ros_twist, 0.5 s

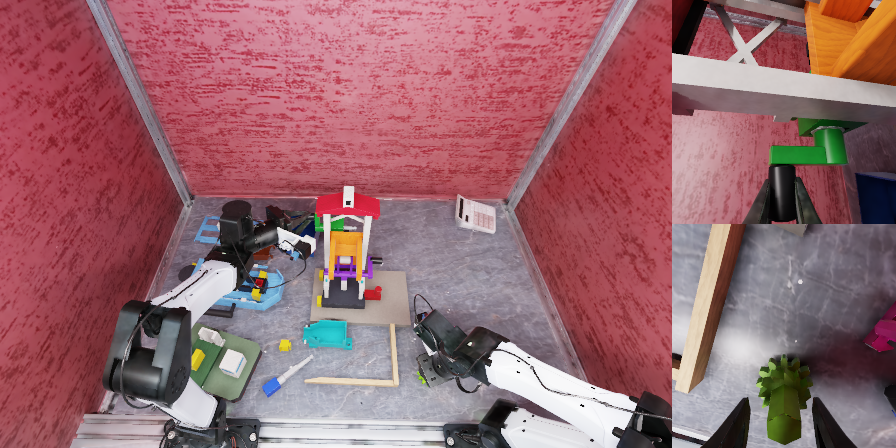R 144 -191 55, 19 7 -98, 35 -94 0, 45. L 431 119 265, 61 -78 -15, -23 1 -97, 17. Camera -122 37 898, 65 1 -76, 2 -100 1

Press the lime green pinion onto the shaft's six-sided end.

right_twist: {linear: {x: 0.000, y: -0.001, z: -0.001}, angular: {x: 0.01, y: -0.01, z: 0.00}}
right_gripper: {position: 0.000}
left_twist: {linear: {x: 0.000, y: 0.000, z: 0.000}, angular: {x: 0.00, y: 0.00, z: 0.00}}
left_gripper: {position: 0.000}
